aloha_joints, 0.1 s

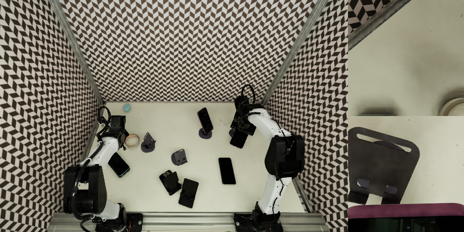R joints 5 112 93 -58 18 35, 426 -312 122, 24 -28 -93, -54 -83 11, 71. L joints 1 86 56 -25 -29 -34, 367 393 135, 48 49 -72, 71 -71 -1, 93. Camera -112 63 905, 63 0 -78, 0 -100 0
[0.019, 1.493, 0.970, -0.435, -0.508, -0.601, 0.99, 0.090, 1.953, 1.631, -1.015, 0.309, 0.608, 0.76]

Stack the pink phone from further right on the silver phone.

[0.019, 1.493, 0.970, -0.435, -0.508, -0.601, 1.00, 0.146, 1.843, 1.471, -1.050, 0.189, 0.487, 0.60]
